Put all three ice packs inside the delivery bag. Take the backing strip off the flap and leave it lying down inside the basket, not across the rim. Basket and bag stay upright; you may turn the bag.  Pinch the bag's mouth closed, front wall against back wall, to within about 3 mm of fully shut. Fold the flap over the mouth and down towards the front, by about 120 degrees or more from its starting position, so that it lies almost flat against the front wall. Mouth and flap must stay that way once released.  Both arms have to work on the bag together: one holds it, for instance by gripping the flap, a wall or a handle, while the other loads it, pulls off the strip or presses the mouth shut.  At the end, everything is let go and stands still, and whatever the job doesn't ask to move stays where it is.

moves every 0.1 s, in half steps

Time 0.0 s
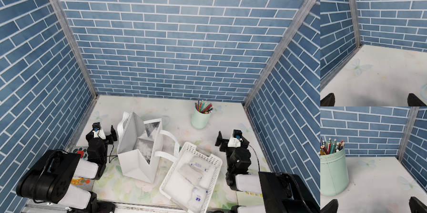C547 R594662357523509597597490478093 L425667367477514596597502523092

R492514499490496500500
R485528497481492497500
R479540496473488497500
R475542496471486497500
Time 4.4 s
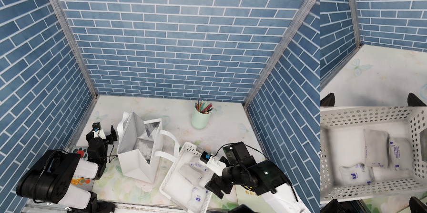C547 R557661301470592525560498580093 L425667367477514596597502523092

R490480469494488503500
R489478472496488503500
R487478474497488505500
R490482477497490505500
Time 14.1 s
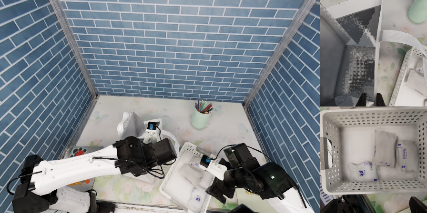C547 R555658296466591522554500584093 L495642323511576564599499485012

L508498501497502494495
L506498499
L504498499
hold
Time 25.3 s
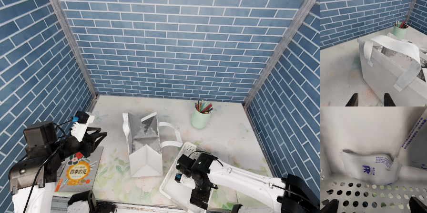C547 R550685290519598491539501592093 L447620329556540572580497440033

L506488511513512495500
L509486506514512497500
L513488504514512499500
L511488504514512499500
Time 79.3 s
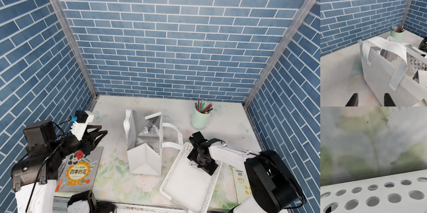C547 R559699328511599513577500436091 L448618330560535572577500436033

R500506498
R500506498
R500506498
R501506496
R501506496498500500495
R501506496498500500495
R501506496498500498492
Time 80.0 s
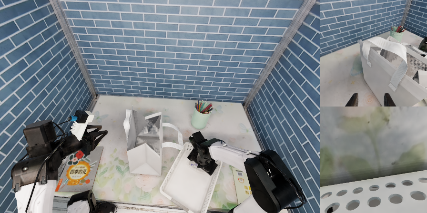C547 R558699328511599513577500436087 L448618330560535572577500436033

R501506496498500498492
R501506496498500498492
R501504496498500500492
R501504496498500500492
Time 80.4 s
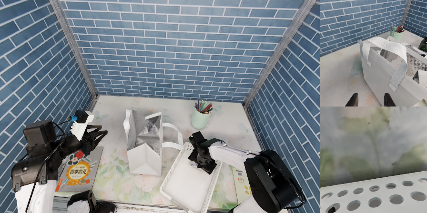C547 R559699329511598513577500436078 L448618330560535572577500436033

R501504496498500500492
R501504494498500500492
R501504494498500500492
R499504494496500501495
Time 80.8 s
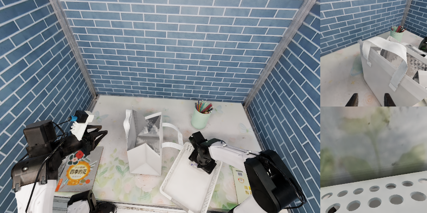C547 R559699329511598514577500436075 L448618330560535572577500436033

R501504494496500501495
R501504494498500500506
R501504494
R501504494
R501504494
R501504494
R501504494
R501504494
R501504494
R501496494
R501488494
R499474492
R498460488496500499500
R496436480494500499500
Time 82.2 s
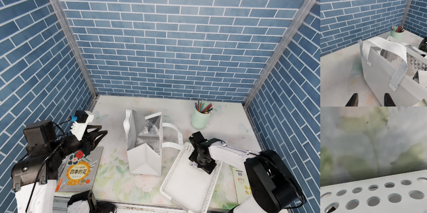C547 R559699328511599513576500436075 L448618330560535572577500436033

R495414474494500499500
R495378472506496501500
R496354468515490503500
R504344455521484502500
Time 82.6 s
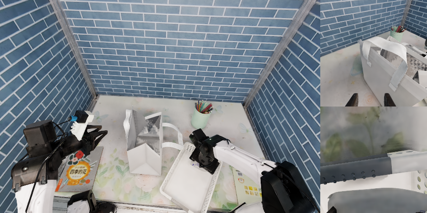C547 R557685323510599514579500438075 L448618330560535572577500436033

R511348447523482502500
R515358440524478500500
R519366438526474499500
R512366445531470502500
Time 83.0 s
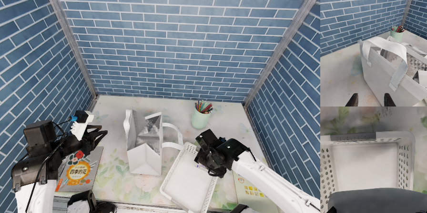C547 R557668316506597525584509446075 L448618330560535572577500436033

R507364452538468505500
R494364469540466509500
R483366483543464512500
R466374504539466513500
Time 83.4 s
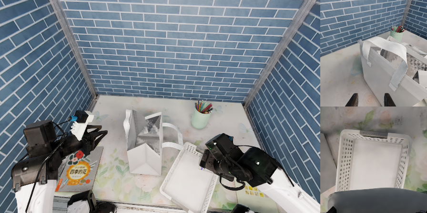C547 R555648310493590542591523466075 L448618330560535572577500436033

R452378517537466513500
R442390529535470512500
R437398536530474511500
R435410543528478511500
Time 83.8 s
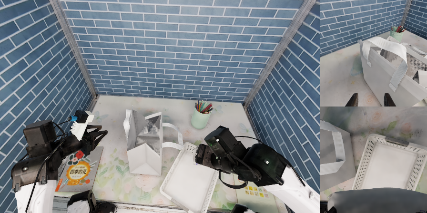C547 R545637313483586549594528483075 L448618330560535572577500436033

R432412549529482513500
R430414550529482515500
R428414550529484515500
R426414552530484517500
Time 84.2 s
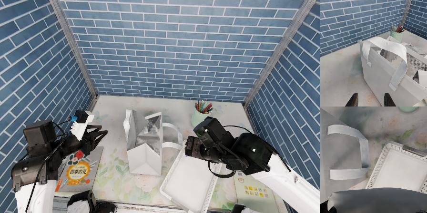C547 R535631319478583551595530493075 L448618330560535572577500436033

R424416553528484517500
R422418553528486517500
R416420552528484517500
R437428536525488516500
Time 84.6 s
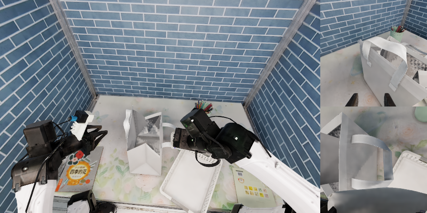C547 R523628326473580553595532501075 L448618330560535572577500436033

R440430538523488516500
R436428538523490516500
R423424547526488518500
R413428547525486516500
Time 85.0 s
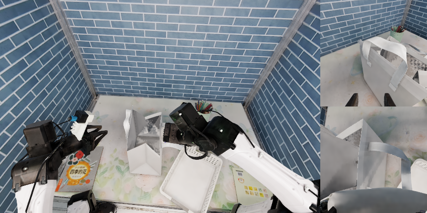C547 R514626332469578554594532506075 L448618330560535572577500436033

R415432546525486516500
R419428544525488516500
R441430533525490516500
R450430528523492516500
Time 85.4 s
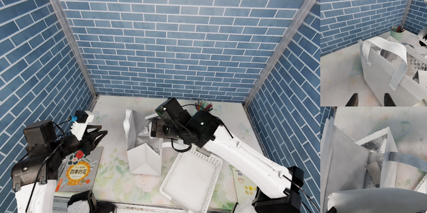C547 R503626337466576555594532513075 L448618330560535572577500436033

R458430526523492516500
R456428526523494516500
R458432524523494514500
R469434518521496514500
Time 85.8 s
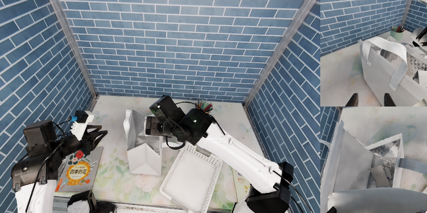C547 R497625339464575556593533517075 L448618330560535572577500436033

R474434515519496515500
R476432515519496515500
R475432517519496515500
R474434515519496515500
